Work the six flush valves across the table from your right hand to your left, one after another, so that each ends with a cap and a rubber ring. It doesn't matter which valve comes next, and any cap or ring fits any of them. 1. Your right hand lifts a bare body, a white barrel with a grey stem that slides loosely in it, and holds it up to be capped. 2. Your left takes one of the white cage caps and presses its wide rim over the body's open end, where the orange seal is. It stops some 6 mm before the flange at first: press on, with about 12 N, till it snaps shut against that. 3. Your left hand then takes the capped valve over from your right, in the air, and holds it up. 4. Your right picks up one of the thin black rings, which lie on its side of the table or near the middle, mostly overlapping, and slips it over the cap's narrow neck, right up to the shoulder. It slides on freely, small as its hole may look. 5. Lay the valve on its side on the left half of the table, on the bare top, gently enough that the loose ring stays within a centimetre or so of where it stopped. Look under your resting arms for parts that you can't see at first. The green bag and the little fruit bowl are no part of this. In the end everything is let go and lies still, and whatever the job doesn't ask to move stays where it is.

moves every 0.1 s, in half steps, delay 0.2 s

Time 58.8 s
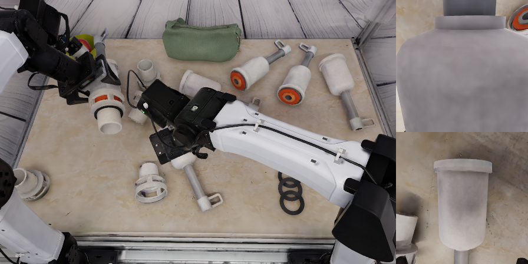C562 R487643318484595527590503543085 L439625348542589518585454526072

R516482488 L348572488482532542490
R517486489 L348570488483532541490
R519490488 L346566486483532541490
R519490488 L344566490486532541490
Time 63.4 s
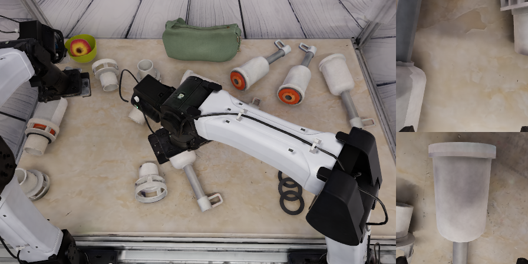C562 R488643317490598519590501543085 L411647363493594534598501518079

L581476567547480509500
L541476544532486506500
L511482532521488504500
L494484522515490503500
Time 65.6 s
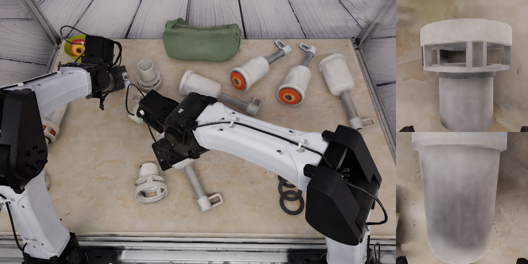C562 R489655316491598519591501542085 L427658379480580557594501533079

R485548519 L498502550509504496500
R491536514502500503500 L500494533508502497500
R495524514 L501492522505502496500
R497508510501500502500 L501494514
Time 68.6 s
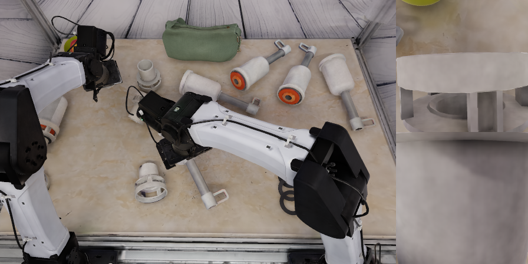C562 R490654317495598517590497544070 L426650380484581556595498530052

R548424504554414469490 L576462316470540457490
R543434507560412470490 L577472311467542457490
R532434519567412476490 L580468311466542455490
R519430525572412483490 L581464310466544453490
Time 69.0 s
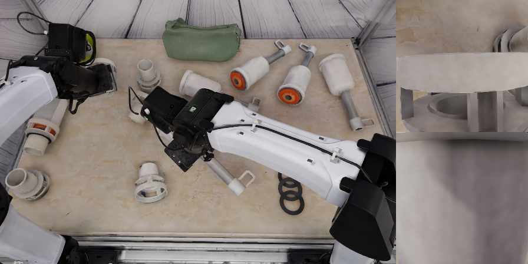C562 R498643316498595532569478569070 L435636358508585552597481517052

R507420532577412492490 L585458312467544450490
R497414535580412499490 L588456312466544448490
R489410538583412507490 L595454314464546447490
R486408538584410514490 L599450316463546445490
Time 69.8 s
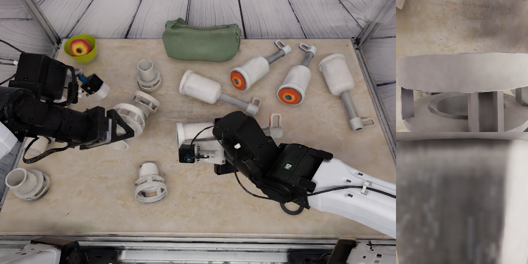C562 R511634322465567566497429570070 L458622312561578516580440490052

R454408512572394551490 L610434374466542443490
R454410505568392556490 L603440401470536447490
R461436512549416548490 L574464451478522464490
R477460515532440539490 L551486491487510480490
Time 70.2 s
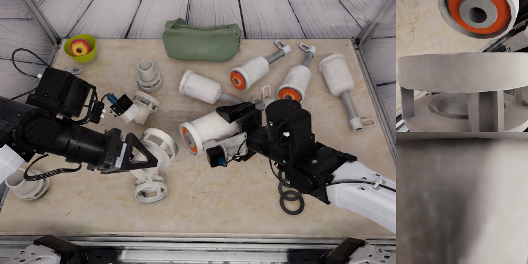C562 R511631330431544558485414548070 L475615293579561490558421482052

R479456499526460528490 L536498518492504489490
R477444487524470522490 L531502527495502494490
R477434483525478519490 L526494518497502492490
R482440486522484516490 L521484511500504493490
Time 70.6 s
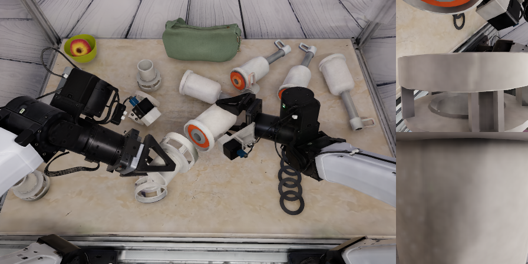C562 R510633335415530544488409540070 L483615293582553481551416484052

R484448489520488513490 L514478502501504492490
R487454490516490511490 L509480496500504493490
R490460493514492509490 L507482490500504493490
R494466495510494507490 L506482488498504494490
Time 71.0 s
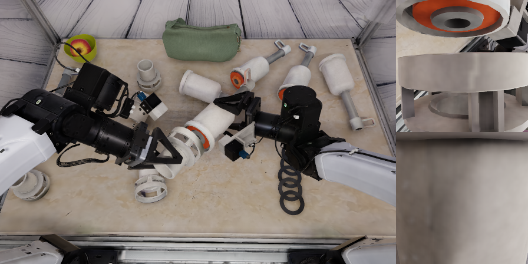C562 R508630334412525540489407535070 L486616296582553481551415485052

R495474496509496506490 L506484488498502494490
R498482497505498504490 L504484489498502494490
R499490498 L504484489498502494490
L503486490498502494490
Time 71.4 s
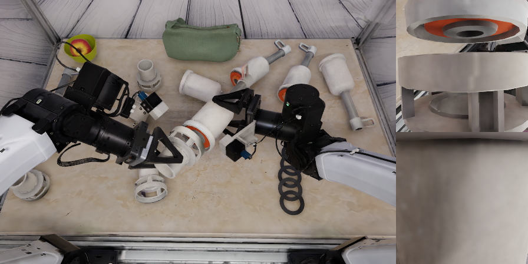C562 R507625334410520538491405529070 L486615296583553481551415484052

L501488492
R501506502 L500490493
R501506502 L499492496
R501506502 L499496498
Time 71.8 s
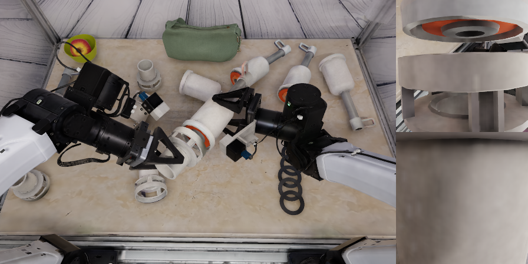C562 R507624333410519538492404528070 L487614295584551479549414485052

R501506502
R501506502
R501506502
R501506502
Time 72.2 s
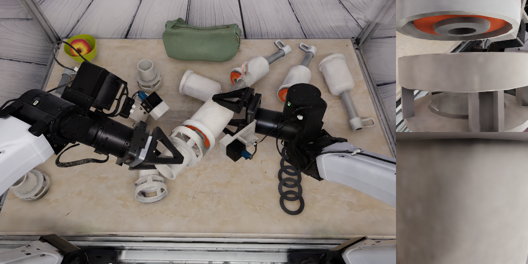C562 R507624333410519538492404528070 L487613295584550480548414485052

R501504502
R501506502
R501504502
hold
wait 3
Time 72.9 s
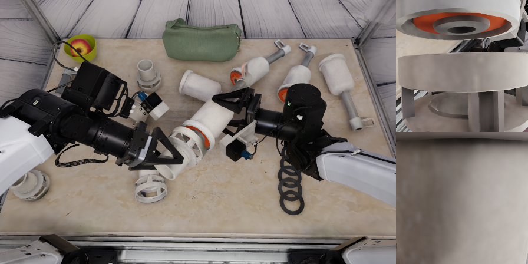C562 R507624333410519538492405529070 L486613295584550479548414485052

hold
R496500498 L503508498501494502490
R492500493500498500490 L505514494502490503490
R487498490500496500490 L504516495504490502490
R485498487500494500490 L500512497504492502490
R489498488 L500510507504494502490
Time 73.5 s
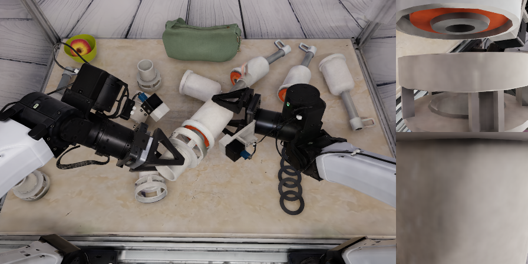C562 R507625333410520538492405529070 L487614294584550480548414486052

R495498494 L500512507502494503490
R498498497 L499512506
R499498496 L500512503
R496496495 L498510501
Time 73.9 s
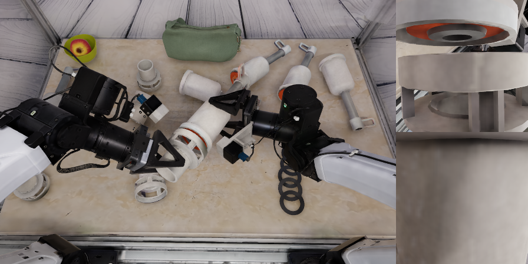C562 R505625332409520537491405529070 L487614294585550482548414486052

R494496492501496502490
R492496489
R489494488
R489494488501494502490
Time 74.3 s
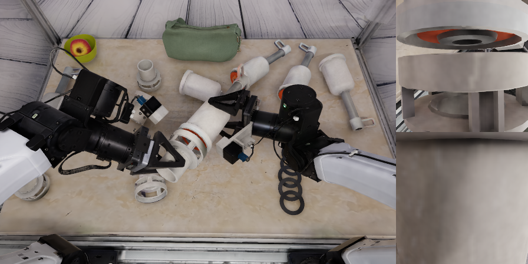C562 R505625332409520536491405530070 L487615294584551484550414487052

R490494490
R492492489
R487492487501494502490
R492492489 L504500509500498500490
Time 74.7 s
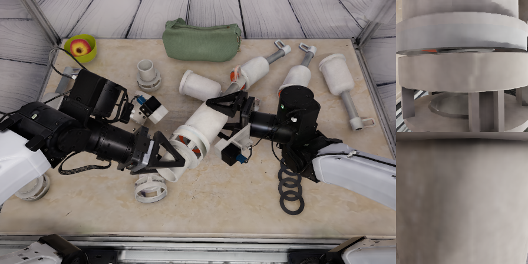C562 R503625330408520535490405530070 L487615294584552484550414486052

R493492490 L509502521502496499490
R494492492 L509502526
R493492490 L509502531504498499490
R494494489502494503490 L510504540506502498490
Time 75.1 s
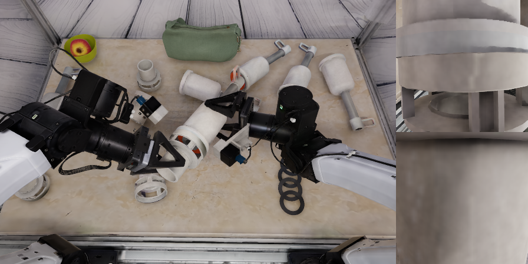C562 R503625330408520534490405530070 L487615294584552485550414487052

R494492489502494503490 L511500547508504497490
R493490488502494503490 L513502570512508496490
R489490483502490503490 L515504592516510495490
R485490477504488505490 L518508612521514494490
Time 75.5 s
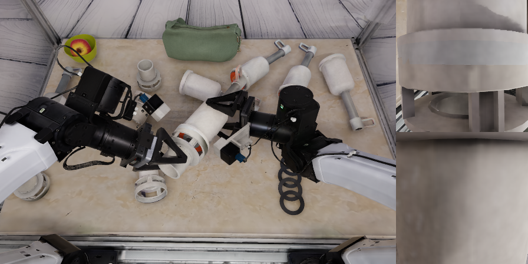C562 R504625332410521537491405531070 L488616297584552483551415488052

R480488470504482505490 L516510623524512495490
R467486457505474506490 L510508606524506495490
R456484443505466506490 L504506585525500496490
R447480430506458508490 L495498524520488497490
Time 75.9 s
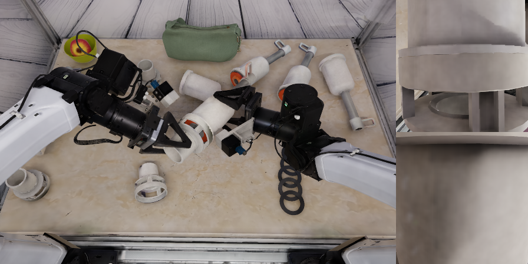C562 R509626338415523548493406533070 L490617306583550474548413485052

R445480428506458508490 L491492474516480501490
R447480430506458508490 L488488448512476503490
R461480442504464509490 L491484442506476505490
R484484469505478506490 L502488476504484502490
